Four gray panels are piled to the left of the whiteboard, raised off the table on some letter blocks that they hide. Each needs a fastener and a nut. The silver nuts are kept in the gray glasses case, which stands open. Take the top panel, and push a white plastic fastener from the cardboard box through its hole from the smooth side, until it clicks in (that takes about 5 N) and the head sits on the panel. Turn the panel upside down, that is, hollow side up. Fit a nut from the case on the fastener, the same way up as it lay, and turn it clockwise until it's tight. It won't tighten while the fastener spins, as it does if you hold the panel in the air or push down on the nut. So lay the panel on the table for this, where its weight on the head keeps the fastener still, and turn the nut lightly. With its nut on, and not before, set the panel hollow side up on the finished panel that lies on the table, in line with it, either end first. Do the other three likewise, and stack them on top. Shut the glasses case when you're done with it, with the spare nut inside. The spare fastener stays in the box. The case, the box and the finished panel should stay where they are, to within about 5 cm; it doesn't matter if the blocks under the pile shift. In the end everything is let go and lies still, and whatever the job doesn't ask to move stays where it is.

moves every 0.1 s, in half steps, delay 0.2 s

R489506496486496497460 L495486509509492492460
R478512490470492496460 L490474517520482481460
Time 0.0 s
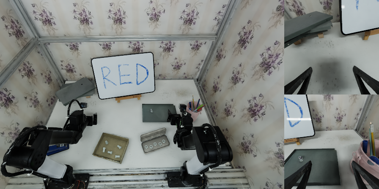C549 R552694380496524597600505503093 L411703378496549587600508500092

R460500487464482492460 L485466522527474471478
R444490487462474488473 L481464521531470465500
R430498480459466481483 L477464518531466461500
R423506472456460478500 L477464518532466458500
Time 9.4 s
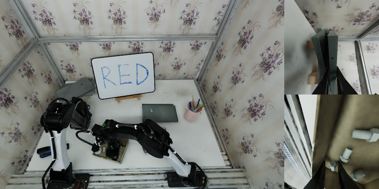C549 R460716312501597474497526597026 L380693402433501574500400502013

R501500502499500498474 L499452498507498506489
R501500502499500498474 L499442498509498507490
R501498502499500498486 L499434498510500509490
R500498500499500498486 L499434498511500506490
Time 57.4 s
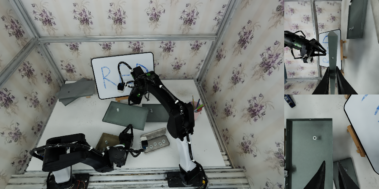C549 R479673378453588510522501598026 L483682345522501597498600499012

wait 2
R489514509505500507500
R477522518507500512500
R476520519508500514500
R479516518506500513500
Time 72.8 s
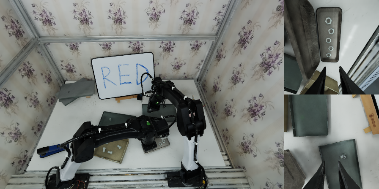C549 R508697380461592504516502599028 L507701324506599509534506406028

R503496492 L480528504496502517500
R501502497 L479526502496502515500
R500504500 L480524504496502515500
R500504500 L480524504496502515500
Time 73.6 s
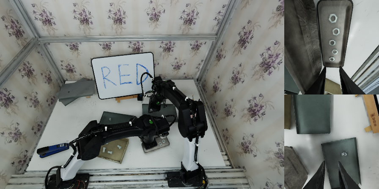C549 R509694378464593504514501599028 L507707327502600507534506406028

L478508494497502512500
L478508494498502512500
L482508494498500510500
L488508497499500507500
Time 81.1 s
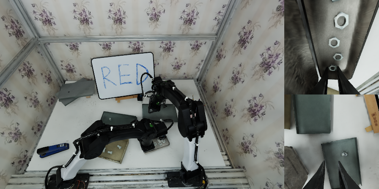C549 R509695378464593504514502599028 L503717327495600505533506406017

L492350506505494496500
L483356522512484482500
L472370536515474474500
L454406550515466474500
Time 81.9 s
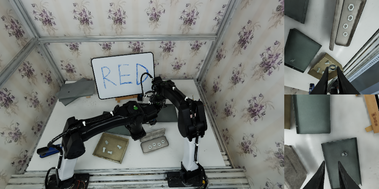C549 R509695378464593504514502599028 L489688332498600505550505413017

L468490572518472477500
L467488580520472476500
L467490581520472476500
L467494581521474478500
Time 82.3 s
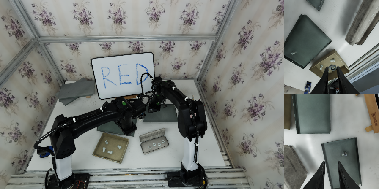C549 R509695378464593504514502599028 L477689339500600506563505422017

L467498581521474478500
L466500584521474478500
L466498584522474480500
L466498588524474479500
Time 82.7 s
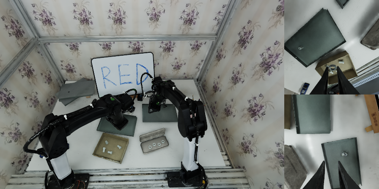C549 R509695378464593504514502599028 L466692347503600509575504434017

L466498588524474481500
L466498588524476481500
L468500588525476483500
L472504582526480485500
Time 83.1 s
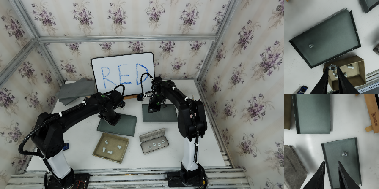C549 R509695378464593504514502599028 L456695356506599512584502446017

L478502575524484485500
L486498569523488488500
L497498558522492491500
L504502546519496494500
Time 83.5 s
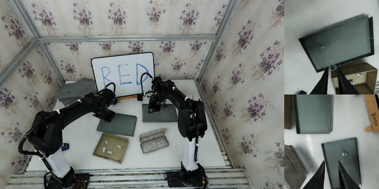C549 R509695378464593504514502599028 L448699363508598516590500457017

L507508536515498496500
L507506536514498496500
L507506536514498496500
L507508536514498496500
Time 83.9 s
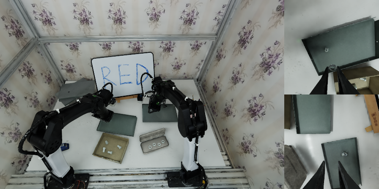C549 R509695378464593504514502599028 L446702364508598517592499460017

L505512533512498497500
L505514533510498498500
L508508534512498497500
L511506535512500497500
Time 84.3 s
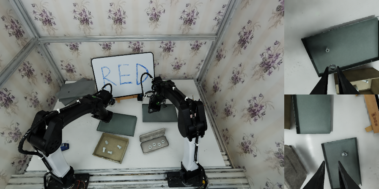C549 R509695378464593504514502599028 L445703364508598518592499461017

L511504535512500497500
L511502535512500497500
L511502535510500498500
L510502533510500498500
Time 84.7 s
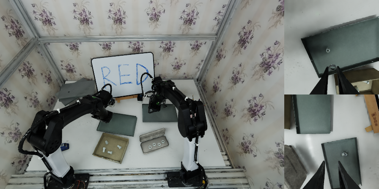C549 R509695378464593504514502599028 L444704364509598518592499461017

L509502531510500498500
L507494527510500498500
L506490519508500499500
L504492514
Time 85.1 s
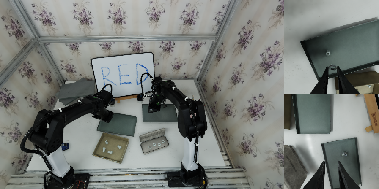C549 R509695378464593504514502599028 L445705366509598519592499461017

L501494508
hold
hold
hold
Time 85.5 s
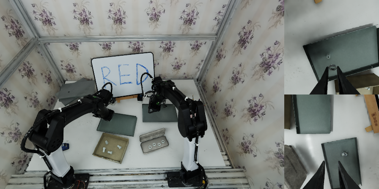C549 R509695378464593504514502599028 L446704369511597522592499461017

hold
L496506500
L494512502
L492516506
L492518506
L493514505
L494516502
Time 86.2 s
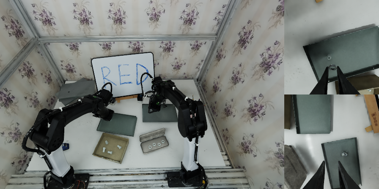C549 R509695378464593504514502599028 L445705370510597522592499462017

L494518501
L493518499
L494516496
L497514493
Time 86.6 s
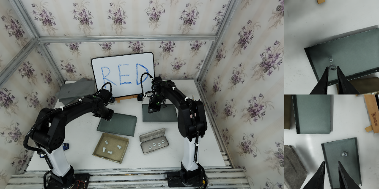C549 R509695378464593504514502599028 L445706371510597523592499462017

L496514491
L497514488
L497514488
L498512490
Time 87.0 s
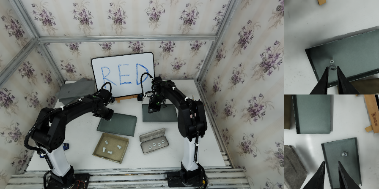C549 R509695378464593504514502599028 L445707372510597524592499462017

L499506492
L501502497
hold
hold
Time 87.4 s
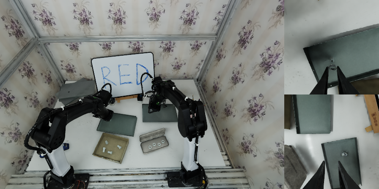C549 R509695378464593504514502599028 L444708371510597522592499461017

hold
L500508500
L498514501
L498518501
L499520503
L500514504
L501510506
L501506506
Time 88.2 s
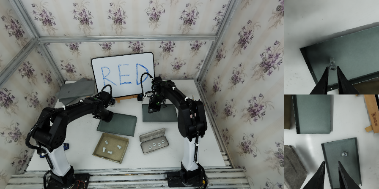C549 R509695378464593504514502599028 L444711370510597522592500461017

L500506504
L501508506
L501510508
L503512512
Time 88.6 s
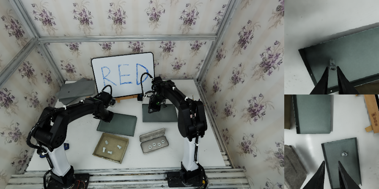C549 R509695378464593504514502599028 L444712371510597522592500461017

L504512514
L504514515
L506516519
L506516519497454488500
L506516519492408477500
L505516517488370468500
L505516517486350462500
L504516514485340461500
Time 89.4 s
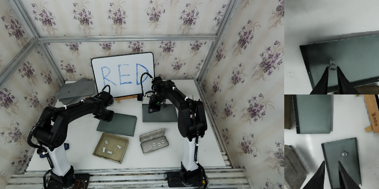C549 R509695378464593504514502599028 L444712371510597521597496474017

L501516513483334460500
L501514506486378471500
L500506504492422482500
L499506503494458492500
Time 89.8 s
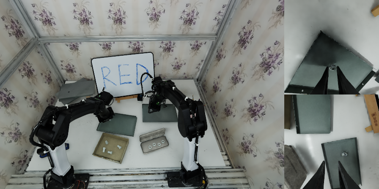C549 R509695378464593504514502599028 L445713373510597522583479551017

L499508503497476497500
L497508503497486499500
L497508503498490501500
L499506503
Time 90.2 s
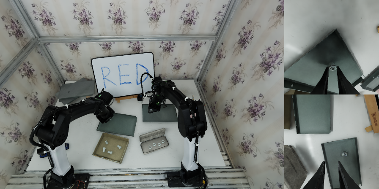C549 R509695378464593504514502599028 L445713373511597523568476569017

L499506503
L499506503
L497506503
L496510495
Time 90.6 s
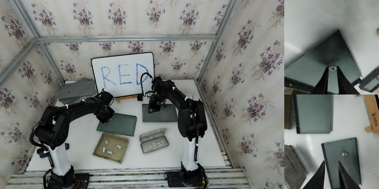C549 R509695378464593504514502599028 L445713373511597523565476572017

L493512488497502503500
L488514483489502509500
L485514476482502514500
L485512476482502514500
L485510476479502518500
L485508474476502519500
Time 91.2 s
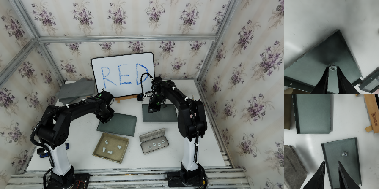C549 R509695378464593504514502599028 L445713373510597521565478573017

L484506478473502523500
L483506477473504524500
L483504477473504524500
L483500477473504524500
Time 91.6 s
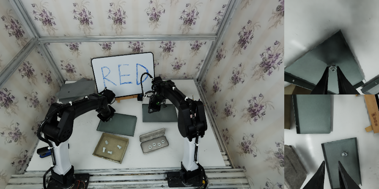C549 R509695378464593504514502599028 L445714373505599512566488574017

L486500482476502521500
L488500488481502517500
L492500492486502513500
L494502496489502511500
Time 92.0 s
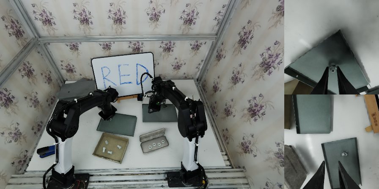C549 R509695378464593504514502599028 L445714373497600503567500574017

L494502496498458510500
L494502496503414507500
L494502496506376508500
L494500496508358508500
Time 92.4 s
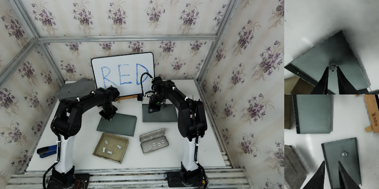C549 R509695378464593504514502599028 L445714373495600499560504580017

L494500496502440506500
L494498496496526506500
L493498494491596504500
L493500494489634505500
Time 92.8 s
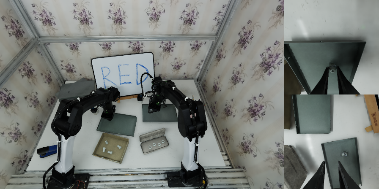C549 R509695378464593504514502599028 L444714373494600499517502599017

L493500494486654504500
L495500493485666504500
L494502492485670504500
L496500491484672503500
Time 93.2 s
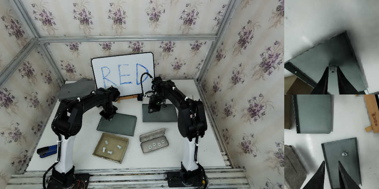C549 R509695378464593504514502599028 L445714373494600499559504580017

L496502491484674503500
L496504491484674503500
L499506492483674501500
L498506490483674501500
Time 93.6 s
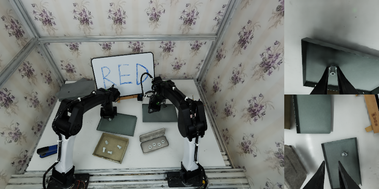C549 R509695378464593504514502599028 L444715373493600499600507504017

L498504490483674501500
L499502487483676501500
L499502487481676502500
L499500487481676502500
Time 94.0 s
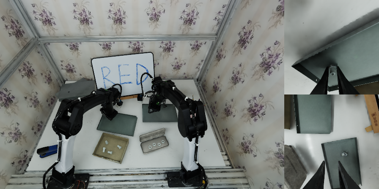C549 R509695378464593504514502599028 L444715374493600500572505431016

L498504486481674502500
L498506486481674502500
L498506486481674502500
L498504486481674502500
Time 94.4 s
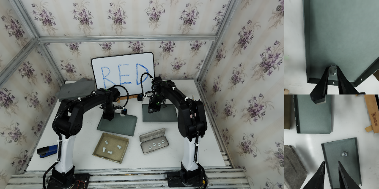C549 R509695378464593504514502599028 L444715374492600500499500400016

L499504483483630501500
L501504482487584501500
L503504481489546500500
L503502481491526499500
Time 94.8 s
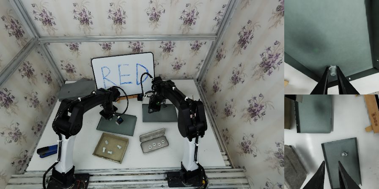C549 R509695378464593504514502599028 L443715374491600501435495425016

L500500500500500500500
L500500500500500500500
hold
hold
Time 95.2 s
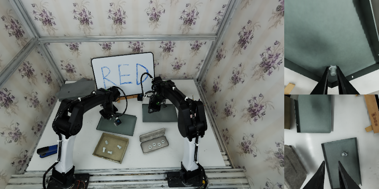C549 R509695378464593504514502599028 L443715374491600501427494432016

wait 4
L500496500500500500519
L500492500500500500519
L501484497499498498511
L502474495498498494500
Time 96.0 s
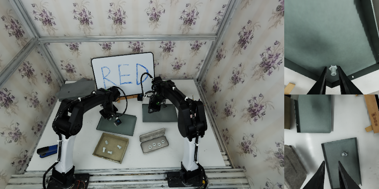C549 R509695378464593504514502599028 L443716374491600501427494432028

L506466493495498493500
L507458491494498492500
L508460492498458490500
L505468491501418491500
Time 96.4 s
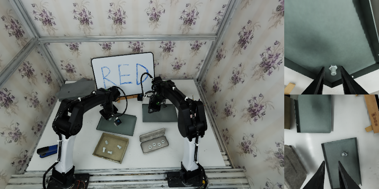C549 R509695378464593504514502599028 L444715374491600501427494432034

L502474490503384492500
L502474495506368493500
L503472497507360495500
L501472497508356494500
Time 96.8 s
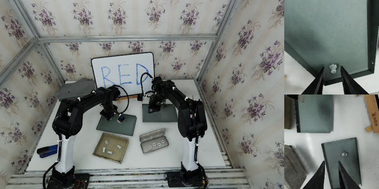C549 R509695378464593504514502599028 L444714374493600499454496411034

L501472497508354494500
L502474499508354494500
L502474499508352494500
L502474499508352494500
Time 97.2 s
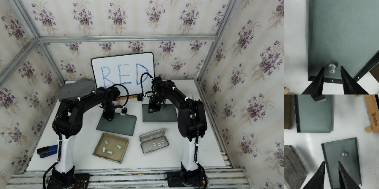C549 R509695378464593504514502599028 L445714374493600499520501402034

L502474499508352494500
L503474501510352493500
L501474502508392494500
L499474503505432496500
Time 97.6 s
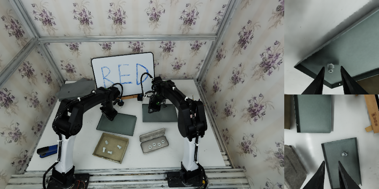C549 R509695378464593504514502599028 L445714373493600498578504437034

L499474503505464496500
L499474503503480497500
L499474503503488497500
L499474503503492497500
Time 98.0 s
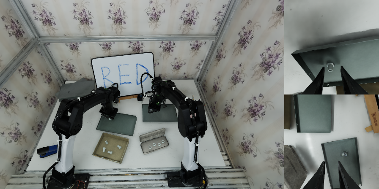C549 R509695378464593504514502599028 L445714373494600498594505467034

L500474504504496498500
L500476504
L502480504
L501484502
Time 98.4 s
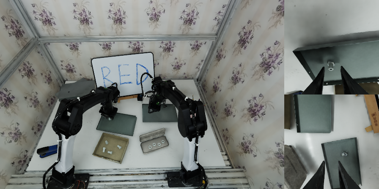C549 R509695378464593504514502599028 L445713373494600497596505471034

L501490502
L501496502
hold
hold
